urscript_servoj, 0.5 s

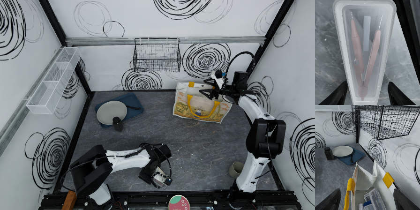R joints -7 113 95 -13 -66 -32, 511 -204 281, 46 87 -20, 89 -45 7, 79. L joints -59 91 48 -48 -1 63, 126 97 21, -1 2 -100, -86 52 2, 64. Camera -129 60 892, 64 -1 -77, -2 -100 0
servoj([-0.1149, 1.9641, 1.6609, -0.2217, -1.1495, -0.5535]) # right
rq_move(39) # right
servoj([-1.0299, 1.5969, 0.8454, -0.8421, -0.0098, 1.1020]) # left
rq_move(80) # left

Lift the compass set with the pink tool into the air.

servoj([0.0786, 1.6860, 1.0769, 0.3535, -1.3036, -0.2575]) # right
rq_move(25) # right
servoj([-1.0350, 1.6437, 0.8169, -0.7529, -0.0112, 1.1067]) # left
rq_move(143) # left
